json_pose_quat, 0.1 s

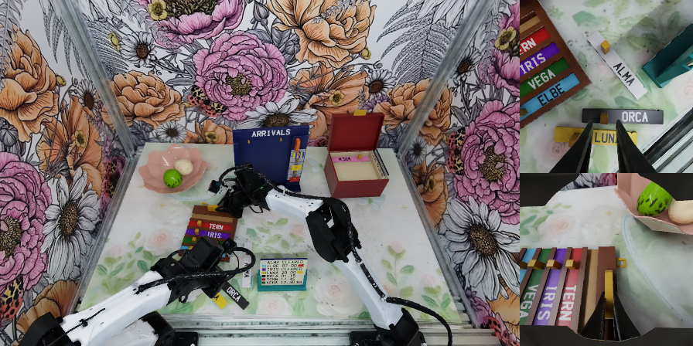R 423 180 34, 10 77 -63, 99 -13 0, 10. L 174 158 56, 34 -31 -89, -67 -75 0, 27. Camera -140 58 887, 65 -2 -76, -1 -100 2
{"right": {"position": [0.423, 0.180, 0.034], "rotation": [0.284, -0.678, -0.596, -0.322], "gripper": 0.010}, "left": {"position": [0.174, 0.158, 0.056], "rotation": [0.085, 0.908, -0.346, 0.221], "gripper": 0.027}}

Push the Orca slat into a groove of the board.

{"right": {"gripper": 0.000}, "left": {"rotation": [0.084, 0.908, -0.346, 0.221], "gripper": 0.028}}
